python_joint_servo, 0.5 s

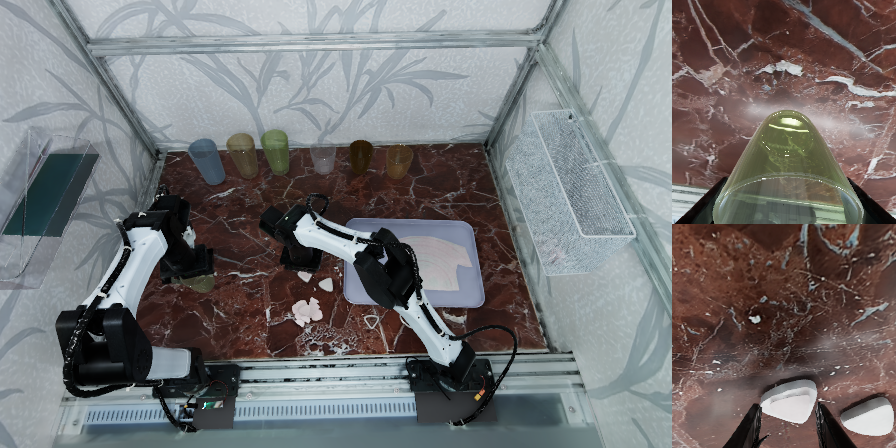R joints 52 135 113 -68 0 63, 280 51 29, -1 -1 -100, -20 -98 1, 38. L joints 2 80 62 -71 0 -11, 228 311 122, -1 0 -100, 22 -98 0, 72. Camera -132 -36 963, 51 0 -86, -2 -100 -1
right.servo_j([0.909, 2.352, 1.964, -1.187, -0.002, 1.104])
right.gripper.move(0.038)
left.servo_j([0.032, 1.403, 1.082, -1.240, -0.002, -0.192])
left.gripper.move(0.072)

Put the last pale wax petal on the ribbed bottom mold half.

right.servo_j([0.910, 2.345, 1.999, -1.236, 0.002, 1.098])
right.gripper.move(0.040)
left.gripper.move(0.052)
